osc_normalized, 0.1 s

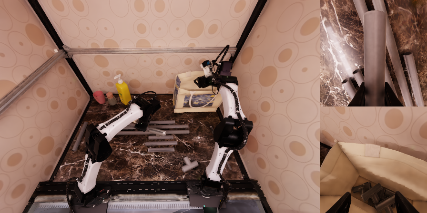R 562 -350 313, 79 32 -52, 39 -92 3, 66. L 328 37 132, 12 18 -98, 93 -37 5, 26. Camera -55 -51 795, 64 -4 -77, -6 -100 1

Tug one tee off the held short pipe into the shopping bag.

[-0.036, 0.006, 0.028, -0.006, 0.000, 0.001, -0.40, 0.000, 0.000, 0.000, 0.000, 0.000, 0.000, 1.00]
